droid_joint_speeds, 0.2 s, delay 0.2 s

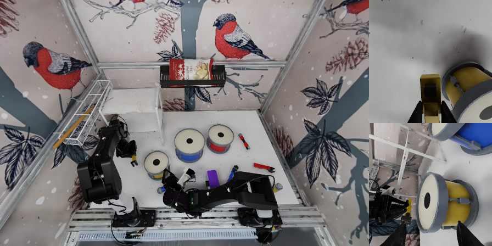R joints 86 112 59 23 58 96, 175 139 131, 87 40 -29, -11 -42 -90, 60. L joints 14 91 71 -66 10 -2, 289 347 127, 8 -15 -99, 26 -95 16, 22. Camera -124 59 879, 65 -1 -76, -1 -100 0

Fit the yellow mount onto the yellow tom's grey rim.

[0.04, 0.01, 0.02, 0.06, 0.33, -0.42, 0.36, -0.22, -0.06, 0.11, -0.15, 0.18, -0.61, 1.00]
